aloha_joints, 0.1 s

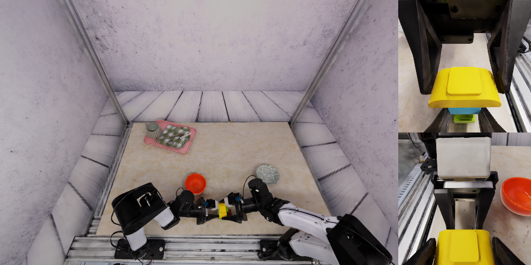R joints 35 69 16 9 -51 -36, 139 -53 95, -4 90 -44, 100 4 0, 63. L joints -51 101 16 62 32 13, 138 -24 63, 4 -94 -35, -100 -4 -2, 30. Camera -95 51 895, 65 1 -76, 1 -100 0
[-0.894, 1.768, 0.272, 1.081, 0.557, 0.225, 0.35, 0.605, 1.200, 0.283, 0.156, -0.894, -0.624, 0.72]

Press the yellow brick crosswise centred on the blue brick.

[-0.896, 1.752, 0.280, 1.176, 0.566, 0.222, 0.00, 0.608, 1.216, 0.278, 0.036, -0.837, -0.632, 0.25]
